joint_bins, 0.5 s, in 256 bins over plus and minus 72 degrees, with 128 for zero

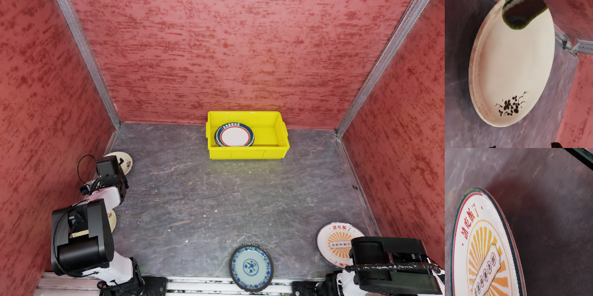R joints -98 78 32 -56 -46 -51, 98 -459 66, 73 3 -69, -53 -61 -59, 6. L joints 18 88 40 10 -9 -98, 378 454 94, 68 39 -62, 53 31 79, 31. Camera -114 56 883, 63 -2 -78, 2 -100 4

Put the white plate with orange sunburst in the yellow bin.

182 101 134 140 126 188 0 128 128 128 128 128 128 85
